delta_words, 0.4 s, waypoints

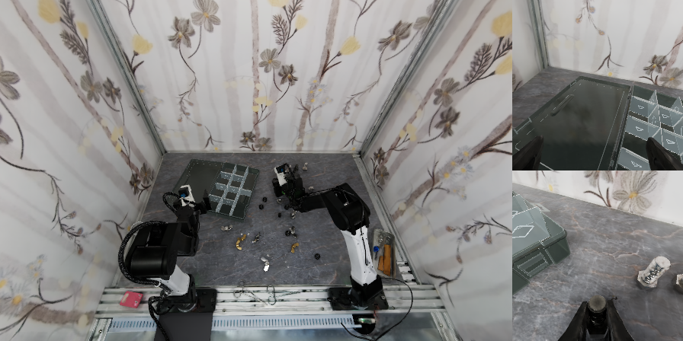R 115 873 646, -43 45 78, 88 0 48, 16. L -250 775 499, -11 16 98, 98 -12 13, 93. Camera 907, 1 77 63, 100 -2 0

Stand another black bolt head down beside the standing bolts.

R left 3 up 20 away 47 tipaway 14 cw 4 tipleft 7 close 16 L right 0
